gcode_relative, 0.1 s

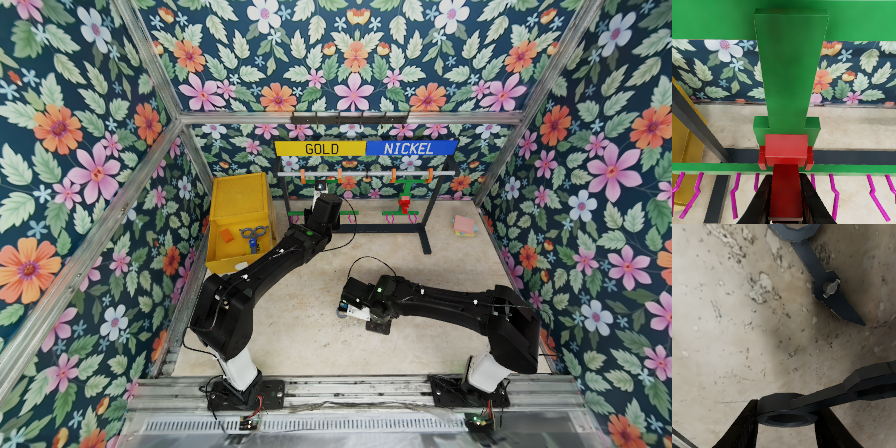R 183 -69 74, 20 -12 -97, 95 -22 23, 40. L 468 100 248, 90 0 -44, 0 -100 1, 16. Camera -117 68 886, 63 -1 -77, -1 -100 0

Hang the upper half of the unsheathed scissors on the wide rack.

T1 G91 G1 X-0.9 Y0.8 Z2.2 A3.1 B-1.6 C-2.4 S28.3
T2 G91 G1 X0.0 Y0.0 Z0.0 A0.0 B0.0 C0.0 S2.9
